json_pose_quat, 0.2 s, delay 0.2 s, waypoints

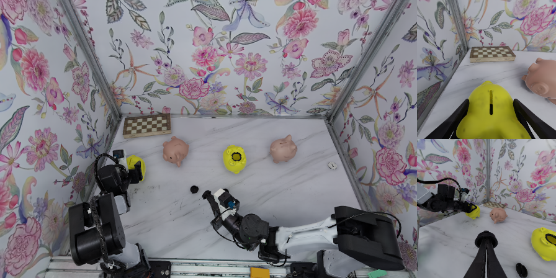R 187 75 198, 74 68 -1, 68 -74 1, 1. L 375 403 101, 93 5 -37, 7 -100 3, 73. Camera -136 62 884, 64 2 -77, 1 -100 -1
{"right": {"position": [0.187, 0.075, 0.198], "rotation": [0.252, -0.661, -0.262, -0.656], "gripper": 0.001}, "left": {"position": [0.375, 0.403, 0.101], "rotation": [0.006, -0.825, -0.037, -0.563], "gripper": 0.073}}

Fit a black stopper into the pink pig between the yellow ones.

{"right": {"rotation": [0.253, -0.660, -0.260, -0.657], "gripper": 0.000}, "left": {"position": [0.373, 0.412, 0.093], "rotation": [0.023, -0.821, -0.054, -0.567], "gripper": 0.033}}
